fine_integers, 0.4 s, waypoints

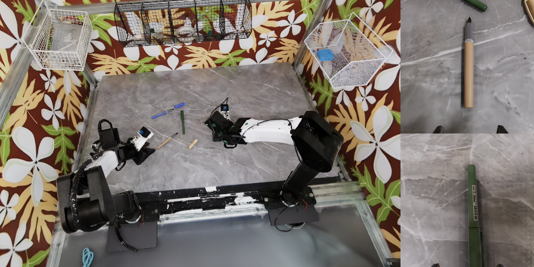R 301 -82 65, 61 0 -80, -3 -100 -2, 42. L 258 239 52, 46 -58 -67, -79 -62 -1, 37. Camera -169 43 857, 51 -3 -86, -9 -100 -2
30073,-8153,6548,-29665,616,-10013,4178,25767,23853,5201,23283,-11435,10418,3690

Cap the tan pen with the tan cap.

27954,-608,8157,-30340,6864,-4315,4282,25757,23851,5195,23285,-11429,10401,3740
